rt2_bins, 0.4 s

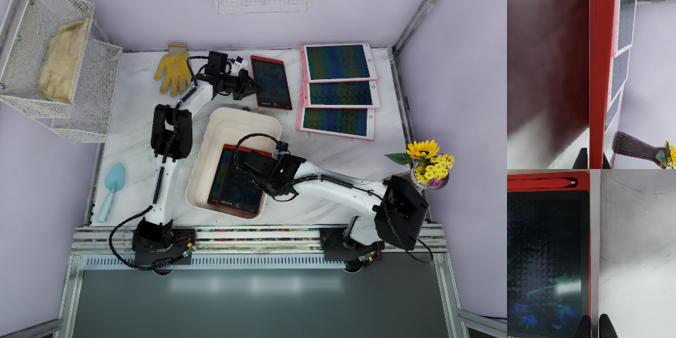R 176 -39 82, 23 9 -97, -24 -96 -14, 5. L 538 -12 51, 9 -92 -39, 5 -39 92, 5. Camera -45 4 911, 30 1 -95, -1 -100 -1

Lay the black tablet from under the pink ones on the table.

0 128 128 128 128 128 128 254 128 128 129 127 128 128 255
